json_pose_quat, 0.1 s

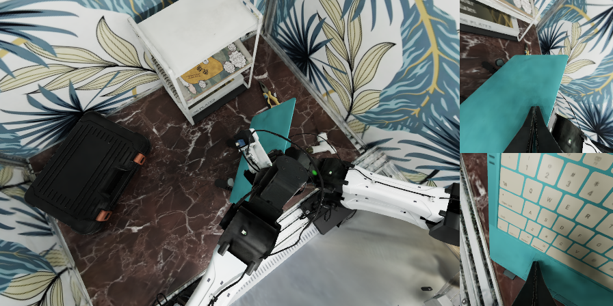R 150 -151 64, 17 53 -83, 92 -38 -5, 0. L 217 -149 309, 43 -66 -62, -19 -74 65, 0. Camera 177 24 814, 20 -16 -97, -56 -83 2
{"right": {"position": [0.150, -0.151, 0.064], "rotation": [0.181, -0.799, -0.527, -0.227], "gripper": 0.000}, "left": {"position": [0.217, -0.149, 0.309], "rotation": [0.363, 0.899, -0.010, 0.243], "gripper": 0.000}}

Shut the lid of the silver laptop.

{"right": {"position": [0.151, -0.151, 0.064]}, "left": {"position": [0.217, -0.150, 0.303], "rotation": [0.349, 0.905, -0.005, 0.241]}}
